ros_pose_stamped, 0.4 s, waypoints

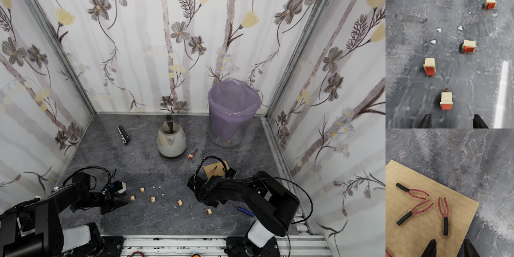R 239 -224 43, 52 -52 -67, -70 -72 1, 27. L 176 233 47, 25 -73 -64, -94 -34 3, 37. Camera -114 -52 864, 65 -2 -76, 0 -100 2
right_pose: {position: {x: 0.2387, y: -0.2243, z: 0.0426}, orientation: {x: 0.848, y: -0.342, z: 0.373, w: 0.158}}
right_gripper: {position: 0.0266}
left_pose: {position: {x: 0.1764, y: 0.2325, z: 0.0474}, orientation: {x: 0.746, y: -0.515, z: 0.339, w: 0.252}}
left_gripper: {position: 0.0367}

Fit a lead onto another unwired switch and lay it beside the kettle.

right_pose: {position: {x: 0.2533, y: -0.2350, z: 0.0208}, orientation: {x: 0.849, y: -0.339, z: 0.373, w: 0.158}}
right_gripper: {position: 0.0258}
left_pose: {position: {x: 0.1873, y: 0.2181, z: 0.0271}, orientation: {x: 0.745, y: -0.519, z: 0.341, w: 0.245}}
